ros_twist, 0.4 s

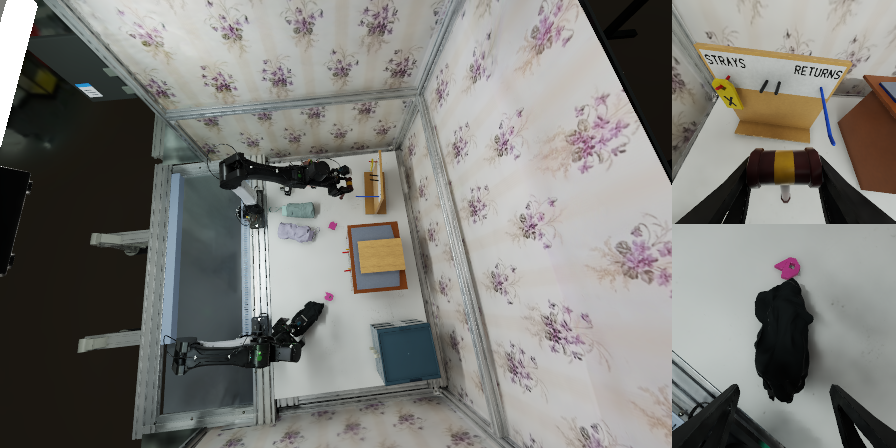R 166 -267 102, 35 28 -89, 64 -77 0, 88. L 454 313 186, 88 -3 -48, 1 -100 8, 60. Camera 352 -168 1279, 3 27 -96, 99 -11 0

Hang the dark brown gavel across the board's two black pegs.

right_twist: {linear: {x: 0.000, y: 0.000, z: 0.000}, angular: {x: 0.00, y: 0.00, z: 0.00}}
right_gripper: {position: 0.089}
left_twist: {linear: {x: 0.050, y: 0.052, z: -0.001}, angular: {x: 0.04, y: -0.24, z: -0.08}}
left_gripper: {position: 0.049}
